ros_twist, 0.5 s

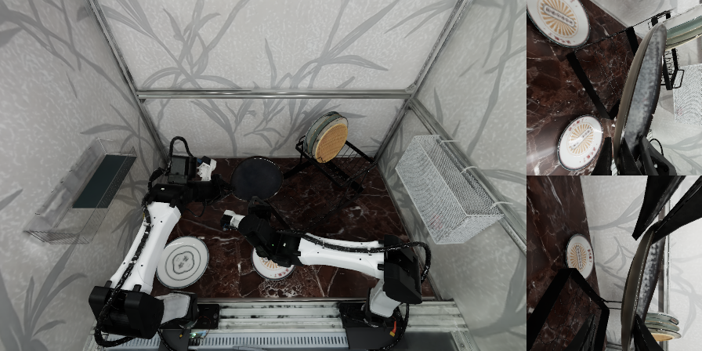R 289 84 264, 95 19 -26, 28 -11 95, 33. L 323 161 297, 46 -67 -58, -2 -66 75, 6. Camera -115 58 897, 64 0 -77, -1 -100 0

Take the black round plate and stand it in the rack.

right_twist: {linear: {x: 0.000, y: 0.000, z: 0.001}, angular: {x: 0.00, y: 0.00, z: 0.00}}
right_gripper: {position: 0.034}
left_twist: {linear: {x: 0.000, y: 0.000, z: 0.000}, angular: {x: 0.00, y: 0.00, z: 0.00}}
left_gripper: {position: 0.000}
